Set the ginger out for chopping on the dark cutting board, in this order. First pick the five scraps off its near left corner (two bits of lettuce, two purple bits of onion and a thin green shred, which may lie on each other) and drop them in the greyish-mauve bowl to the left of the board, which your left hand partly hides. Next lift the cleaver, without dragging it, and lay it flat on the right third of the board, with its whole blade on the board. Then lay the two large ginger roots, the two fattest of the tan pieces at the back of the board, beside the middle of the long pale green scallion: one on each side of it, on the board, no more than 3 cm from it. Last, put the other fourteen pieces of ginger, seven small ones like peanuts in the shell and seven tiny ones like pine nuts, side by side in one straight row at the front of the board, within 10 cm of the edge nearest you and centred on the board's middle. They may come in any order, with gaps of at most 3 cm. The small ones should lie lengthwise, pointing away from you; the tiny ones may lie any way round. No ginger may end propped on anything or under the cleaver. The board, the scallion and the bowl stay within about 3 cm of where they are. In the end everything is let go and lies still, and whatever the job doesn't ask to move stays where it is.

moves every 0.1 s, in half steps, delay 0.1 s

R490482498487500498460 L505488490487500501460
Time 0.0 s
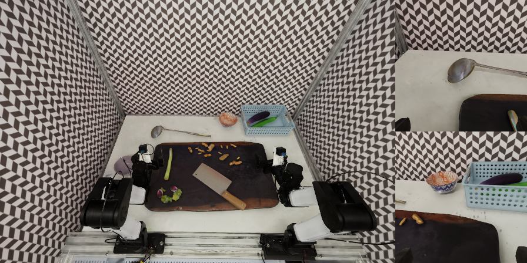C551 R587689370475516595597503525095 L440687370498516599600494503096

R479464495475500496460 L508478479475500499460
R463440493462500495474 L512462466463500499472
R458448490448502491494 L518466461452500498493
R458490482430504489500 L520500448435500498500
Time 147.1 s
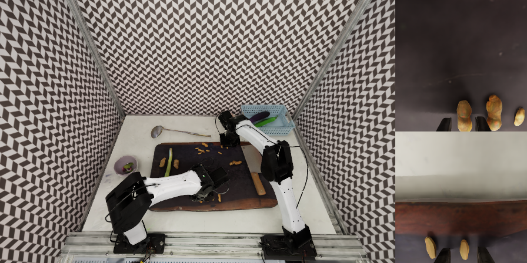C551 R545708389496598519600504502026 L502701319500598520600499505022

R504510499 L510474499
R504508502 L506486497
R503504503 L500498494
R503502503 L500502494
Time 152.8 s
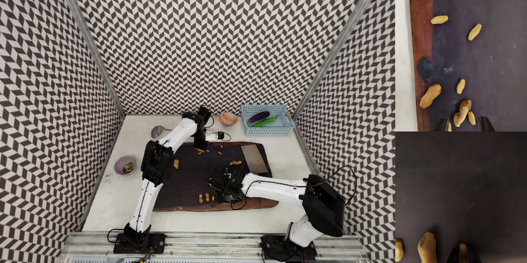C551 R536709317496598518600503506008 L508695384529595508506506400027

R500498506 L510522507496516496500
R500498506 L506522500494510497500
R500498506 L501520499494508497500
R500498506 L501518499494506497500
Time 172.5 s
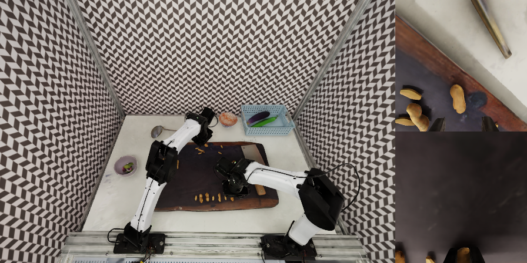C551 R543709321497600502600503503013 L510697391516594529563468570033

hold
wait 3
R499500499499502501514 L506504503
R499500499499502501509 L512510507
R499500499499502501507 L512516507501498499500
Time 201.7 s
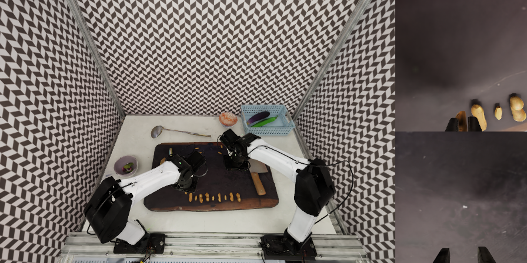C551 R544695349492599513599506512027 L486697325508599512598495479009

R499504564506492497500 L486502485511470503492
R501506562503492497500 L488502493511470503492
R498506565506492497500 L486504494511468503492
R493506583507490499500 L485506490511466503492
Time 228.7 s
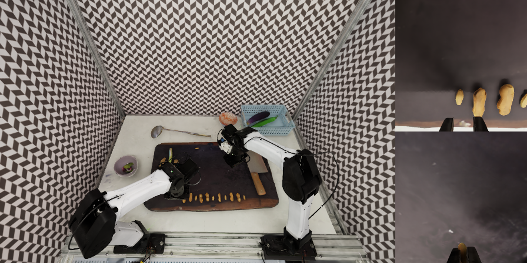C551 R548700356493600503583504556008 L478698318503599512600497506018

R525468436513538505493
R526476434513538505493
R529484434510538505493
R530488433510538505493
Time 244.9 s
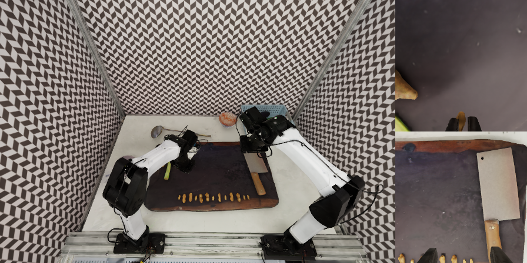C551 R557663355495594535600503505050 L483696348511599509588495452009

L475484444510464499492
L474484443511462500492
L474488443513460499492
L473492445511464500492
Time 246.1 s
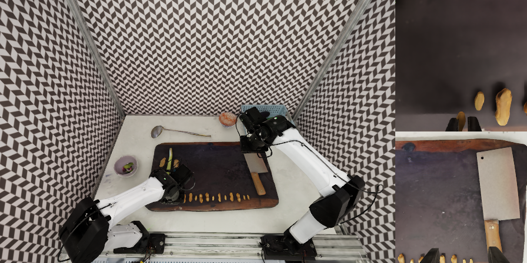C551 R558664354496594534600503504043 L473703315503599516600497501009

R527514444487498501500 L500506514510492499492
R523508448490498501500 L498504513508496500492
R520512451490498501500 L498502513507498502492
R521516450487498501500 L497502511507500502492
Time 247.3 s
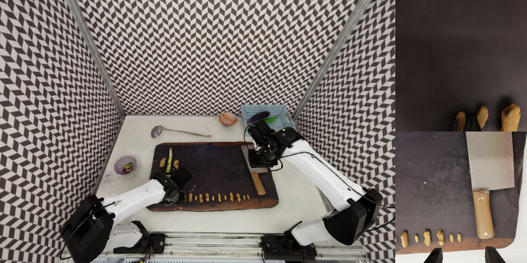C551 R565670340496597523600503503041 L474706316504598518600495505009

R509504478 L491500505506500503492
R508502482 L491500505506500503492
R508504482 L491500505504500504492
R508502482 L491500505504500504492
R508502482 L491500505504500504492
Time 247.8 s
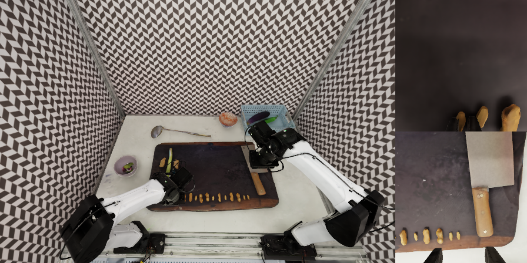C551 R565670339496597522600503503041 L474706316504598518600495505009

R505500485 L491500505504500504492
R503500489 L491500505504500504492
R500502494 L491500505504500504492
L491500505504500504492
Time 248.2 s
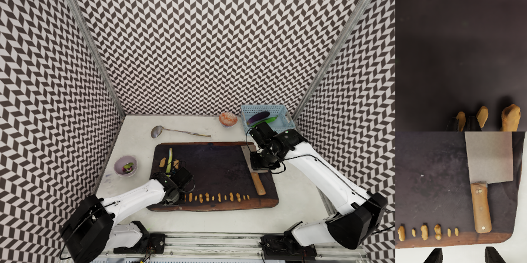C551 R566670337496598521600503504041 L474706316504598518600495505009

L491500505504500504492
L491500505504500504492
L491500505504500504492
L491500505504500504514
L491500505504500504509
L491500505504500504507
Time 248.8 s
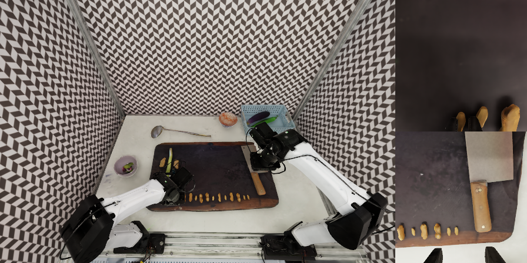C551 R566670336496598521600503504041 L474706316505598518600494505015

L489500502505500506500
L490500504504500504500
L489500502504500504500
L492500500
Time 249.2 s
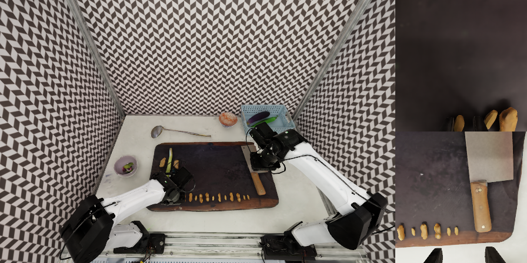C551 R566670336496598521600503504041 L474706317504598520600494505018

L494500500
L494490500
L496482498
L497458497
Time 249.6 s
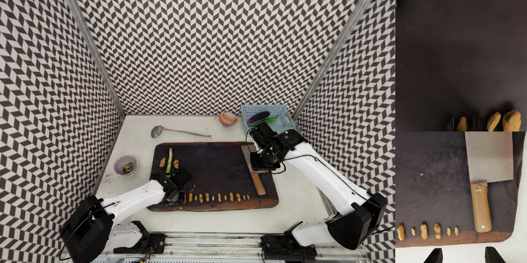C551 R566670336496598521600503504041 L473706317503598521600496506018

L501432499
L505414514500500497540
L505410528502500496540
L497398544500502497525
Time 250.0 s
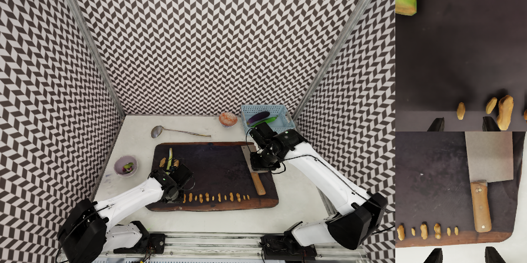C551 R566670336496598521600503504041 L473699318502598521600497506046

L490384556
L491370563
L491368561496506498500
L492386544493508498500
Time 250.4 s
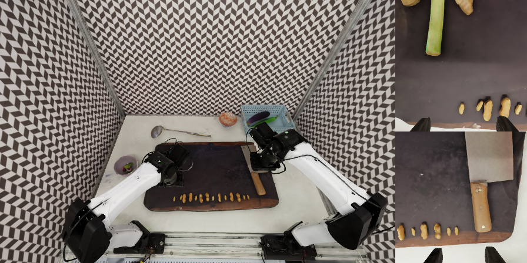C551 R566670336496598521600503504041 L471682330501597524600496509060

L492404529492508500500
L494442508490510498500
L499468496492508497500
L502484487493506496500
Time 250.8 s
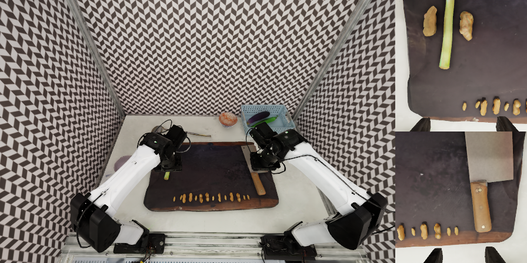C551 R566670336496598521600503504041 L470669337500597523600498507060

L507484493495504494500
L509484497499504493500
L511482500499504493500
L510484502502502493500
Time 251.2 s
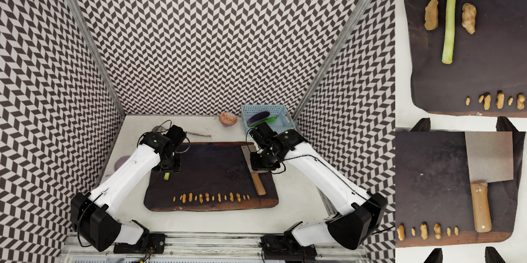C551 R566670336496598521600503504041 L469669335500598520600499506060

L507488502
L503496500
hold
hold
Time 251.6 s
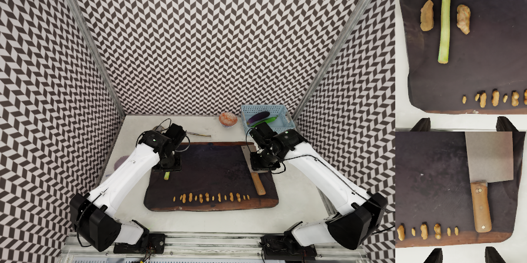C551 R566670336496598521600503504041 L470668335502598520600497505060

hold
hold
hold
hold
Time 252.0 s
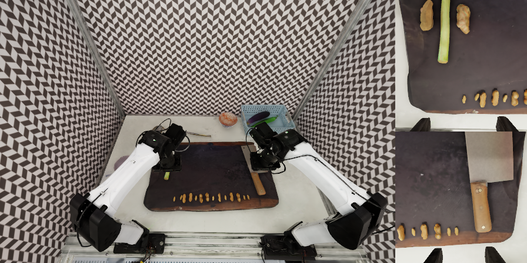C551 R566670336496598521600503504041 L470668335502598520600497505060

hold
hold
hold
hold
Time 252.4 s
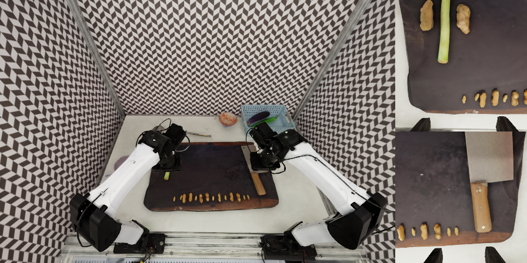C551 R566670336496598521600503504041 L470668335502598520600497505060

hold
hold
hold
hold
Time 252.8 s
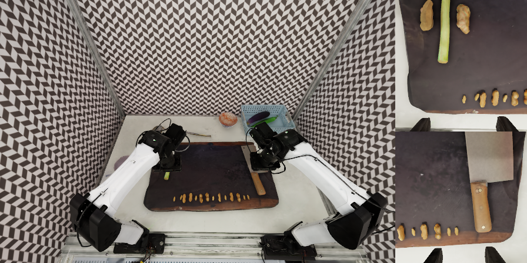C551 R566670336496598521600503504041 L470668335502598520600497505060

done
